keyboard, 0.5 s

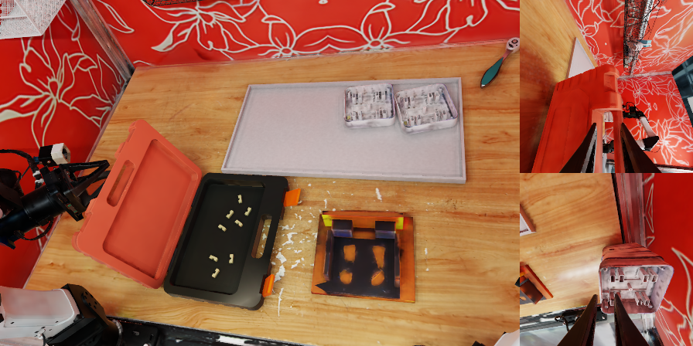R 341 548 278, 3 100 2, 89 -1 -45, 23. L -423 510 434, 83 13 55, 19 -98 -5, 32. Camera 705, -21 79 58, 97 26 0

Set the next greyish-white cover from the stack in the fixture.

R> a1 w1
